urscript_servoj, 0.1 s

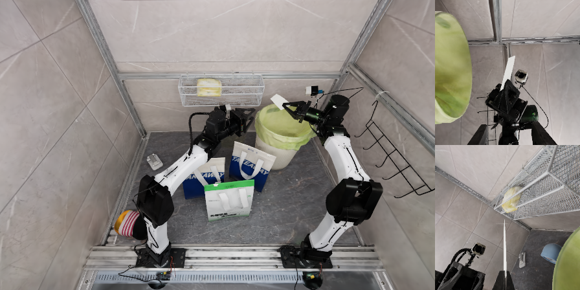R joints -8 102 100 3 -63 54, 495 -223 425, 57 82 0, 47 -33 -82, 0. L joints -35 106 100 10 19 -91, 441 -72 419, 58 -81 6, -3 4 100, 41. Camera -122 62 887, 65 1 -76, 0 -100 -1
servoj([-0.1324, 1.7881, 1.7372, 0.0485, -1.0970, 0.9511]) # right
rq_move(254) # right
servoj([-0.6102, 1.8575, 1.7398, 0.1742, 0.3358, -1.5892]) # left
rq_move(145) # left

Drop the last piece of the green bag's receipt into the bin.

servoj([-0.1902, 1.8586, 1.8339, -0.0798, -1.0623, 0.4543]) # right
rq_move(255) # right
servoj([-0.5979, 1.8582, 1.7174, 0.1788, 0.3550, -1.5858]) # left
rq_move(142) # left
